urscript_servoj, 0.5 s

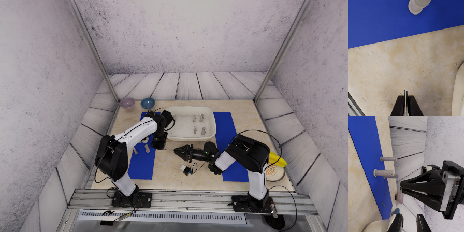R joints 48 114 32 81 -34 -89, 221 80 127, 15 99 -2, 1 2 100, 14. L joints -29 94 75 -72 1 -108, 247 169 119, -2 0 -100, 98 -19 -2, 3. Camera -157 50 862, 65 6 -76, 4 -100 -4
servoj([0.8416, 1.9869, 0.5589, 1.4076, -0.5945, -1.5602]) # right
rq_move(214) # right
servoj([-0.5011, 1.6357, 1.3015, -1.2629, 0.0096, -1.8802]) # left
rq_move(245) # left

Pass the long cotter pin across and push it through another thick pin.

servoj([0.8857, 2.0332, 0.6502, 1.3613, -0.5335, -1.5473]) # right
rq_move(213) # right
servoj([-0.5032, 1.5851, 1.3144, -1.3042, 0.0080, -1.8916]) # left
rq_move(255) # left
